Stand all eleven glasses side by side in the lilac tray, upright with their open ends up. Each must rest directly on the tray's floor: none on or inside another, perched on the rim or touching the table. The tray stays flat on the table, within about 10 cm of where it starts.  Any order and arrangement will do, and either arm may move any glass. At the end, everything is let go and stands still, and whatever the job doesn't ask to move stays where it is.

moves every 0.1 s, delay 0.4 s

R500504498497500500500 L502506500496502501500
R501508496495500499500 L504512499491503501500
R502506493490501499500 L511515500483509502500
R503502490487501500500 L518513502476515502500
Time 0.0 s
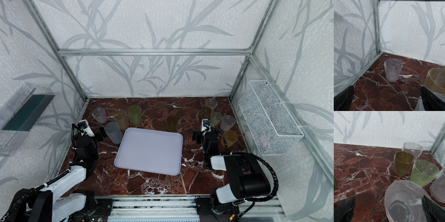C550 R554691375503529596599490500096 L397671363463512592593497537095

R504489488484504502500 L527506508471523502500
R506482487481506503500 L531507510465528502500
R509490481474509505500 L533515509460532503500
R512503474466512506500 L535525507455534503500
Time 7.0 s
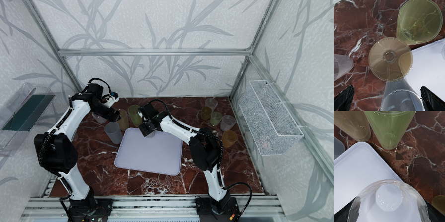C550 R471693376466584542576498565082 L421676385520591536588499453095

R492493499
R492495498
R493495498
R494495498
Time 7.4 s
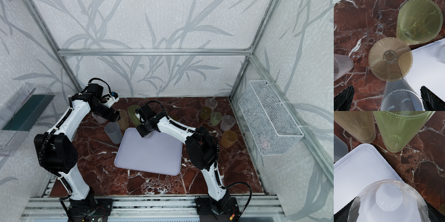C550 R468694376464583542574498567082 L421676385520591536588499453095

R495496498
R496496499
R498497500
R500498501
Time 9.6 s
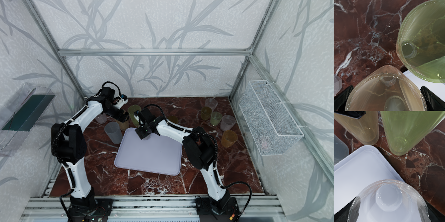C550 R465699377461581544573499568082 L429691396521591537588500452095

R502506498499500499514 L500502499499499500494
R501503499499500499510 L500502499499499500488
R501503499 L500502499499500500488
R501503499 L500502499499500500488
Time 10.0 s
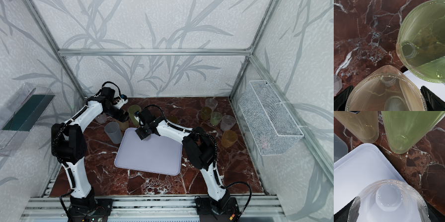C550 R465701376461582543573499568083 L429691396521591537588500452094

R501503499 L500502499499500500488
R501502499 L500502499500500500494
L500502499500500500494
R503499496498500498500 L499501495497500500494
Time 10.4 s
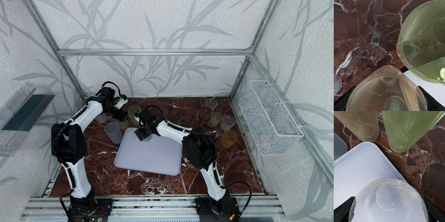C550 R465701376462582543573499568094 L429691396520591537588499453083

R506498494497500497500 L497500491495501501504
R508482493496501496500 L496485489494501501500
R508465493497501497500 L495470487493501501500
R508440499500504500500 L497444493500501499500
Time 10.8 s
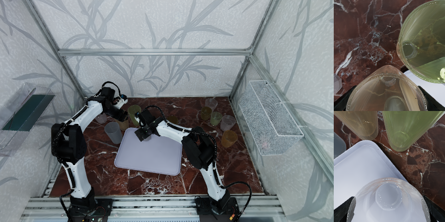C550 R465702376462583542573499568094 L429691396520591537588499453082

R511424503504507502500 L500425500507501498500
R530424504508515505500 L501416501515502497500
R548429505512522507500 L502412499521502496500
R574452499511528506500 L502414488519504496500
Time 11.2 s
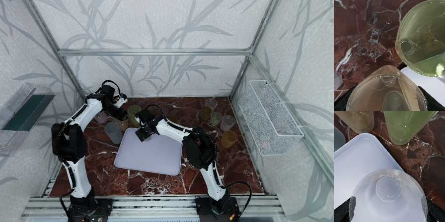C550 R467700374466586538573499568094 L428687395520592533588498453082

R590473498510532505500 L502408481519505496500
R599489497509535503500 L507405480517511497500
R599493496509535502500 L511410476514517499500
R595490495510534503500 L523430471513528502500
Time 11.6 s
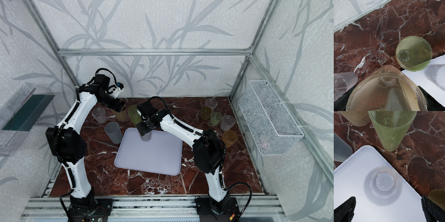C550 R474682373468583546580498560094 L429667397521588544588503453082

R594488494511533503500 L535460467511537505500
R594488493511532503500 L541499462505541508500
R593489491511532502500 L545509460505543508500
R592491491511531502500 L534519464503534506500
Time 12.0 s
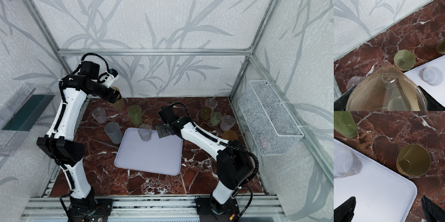C550 R509683367488582556596494528094 L430634394528575560583513446082

R592493490511531501500 L523521471504526504500
R592493491511530501500 L513533480499516503500
R591492492511530500500 L507544489494510503500
R587494493512528500500 L505550498492506502500
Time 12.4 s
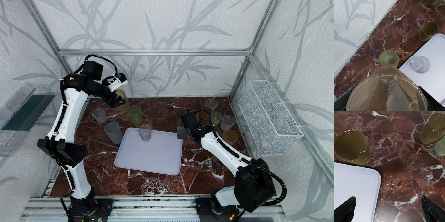C550 R535684364505579562600494500094 L441642386539581545560515421082

R583497494512526499500 L505556503492504502500
R565506494510520498500 L505556505494503502500
R547513496508514498500 L504552504496503501500
R524512498506507499500 L503532500499503500500
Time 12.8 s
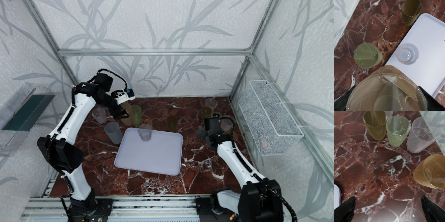C550 R566685359525575561594496466094 L445659378540587528546507412082

R512510498503503499500 L502514498501503499500
R506501501503501499500 L502501500503503499500
R505497502503501499500 L502497500503503499500
R505496502503501499500 L502495499503502499500
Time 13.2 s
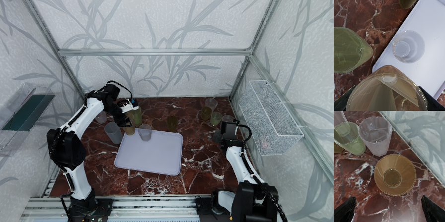C550 R586691355540573556583497445094 L445679377537591516546497411083

R505496501503501499500 L502496498502502499500
R505495501503501499500 L501496497502502499500
R505496501503501499500 L501495497502502499500
R504496501 L501495498502502499500
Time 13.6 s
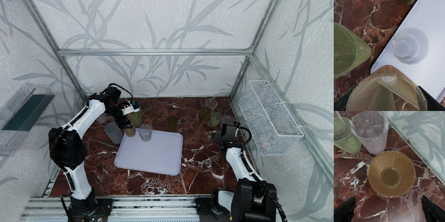C550 R587693355540573556583498444094 L445682378537592516545497411083

R502496501 L501493499502502498500
R501496500 L501492499502501498500
R500496500 L501492499
R500498500 L502493498
